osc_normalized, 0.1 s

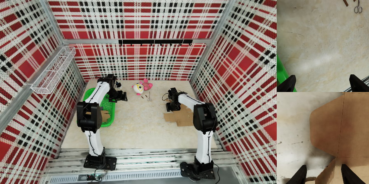R 431 -194 16, 16 -4 -99, 16 -99 7, 53. L 399 227 149, 15 -38 -91, -7 -92 37, 87. Camera -119 70 855, 66 3 -75, 7 -100 2

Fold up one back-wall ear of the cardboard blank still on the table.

[-0.003, 0.014, -0.006, 0.002, 0.008, 0.010, 0.74, 0.000, 0.000, 0.000, 0.000, 0.000, 0.000, -1.00]
